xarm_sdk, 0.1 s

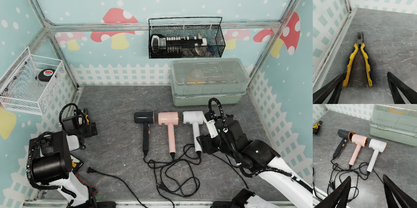R 237 -167 231, 65 27 -71, 39 -92 0, 64. L 394 418 43, 74 12 -66, 16 -99 0, 93. Camera -121 32 893, 62 0 -78, 0 -100 0
right.set_servo_cartesian([237.0, -166.8, 231.4, -180.0, -45.2, 22.8])
right.set_gripper_position(585)
left.set_servo_cartesian([394.2, 418.1, 43.3, 179.9, -48.5, 9.5])
left.set_gripper_position(849)

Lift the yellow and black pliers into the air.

right.set_servo_cartesian([237.0, -166.8, 231.3, -179.9, -45.1, 22.8])
right.set_gripper_position(595)
left.set_servo_cartesian([401.8, 421.5, 44.4, 179.7, -51.7, 10.1])
left.set_gripper_position(850)
